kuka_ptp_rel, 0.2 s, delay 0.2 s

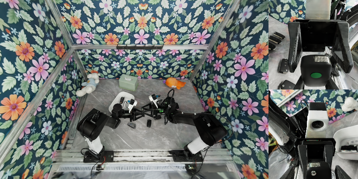R joints 27 92 36 51 -64 25, 255 -5 199, -3 100 -5, 86 0 -51, 59. L joints -29 100 29 71 61 -31, 240 4 166, 0 -100 -1, -85 -1 52, 33. Camera -122 67 896, 63 -1 -78, -1 -100 0

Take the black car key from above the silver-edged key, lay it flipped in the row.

R: PTP_REL {A1 -0.08, A2 -0.04, A3 -0.05, A4 0.03, A5 -0.08, A6 -0.01}
R: GRIP(59.5)
L: GRIP(14.7)
